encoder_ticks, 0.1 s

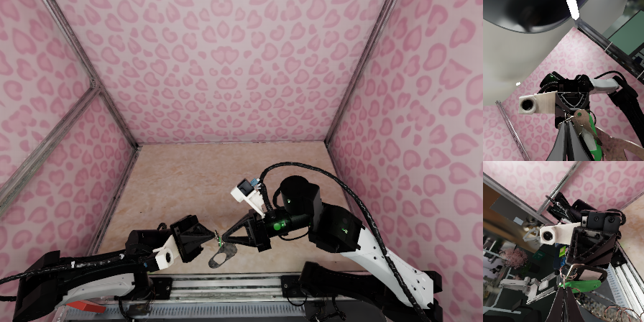R joints 58 53 76 -40 -43 37, 43 -31 417, -20 96 -22, 67 -3 -75, 1. L joints -64 59 25 78 30 26, 51 15 403, -16 -79 60, -72 -32 -62, 2. Camera -118 -65 885, 64 0 -77, -1 -100 -1
2705,2656,2915,1589,1561,2473,1,1325,2722,2327,2939,2389,2340,2

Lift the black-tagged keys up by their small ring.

2687,2612,2814,1712,1523,2506,0,1337,2717,2321,2935,2419,2328,0
